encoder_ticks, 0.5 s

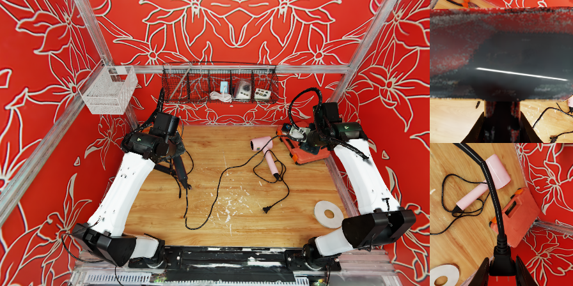R joints 7 86 98 -67 4 -62, 365 -276 299, 58 -1 -81, 74 -40 54, 27. L joints -19 77 92 -70 -11 -38, 310 229 310, 60 -1 -80, 30 -92 24, 33. Camera -151 65 889, 65 1 -76, 1 -100 -1
2126,3024,3160,1288,2089,1342,27,1833,2920,3099,1248,1924,1617,33

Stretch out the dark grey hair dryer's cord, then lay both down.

2126,3024,3160,1294,2089,1342,0,1832,2926,3094,1255,1919,1617,0
